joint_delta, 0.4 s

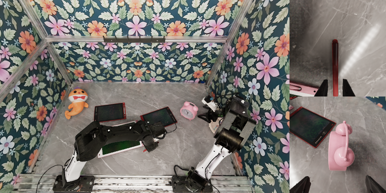R joints -36 113 85 -60 -51 -89, 375 -420 129, 45 62 -64, 81 -59 0, 81. L joints -63 123 90 -46 -1 -6, 198 -95 32, 9 -15 -98, -86 -52 0, 23. Camera -131 -67 898, 63 1 -78, 1 -100 0

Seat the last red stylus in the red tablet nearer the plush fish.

R500500500499500500501 L498529492520497499501
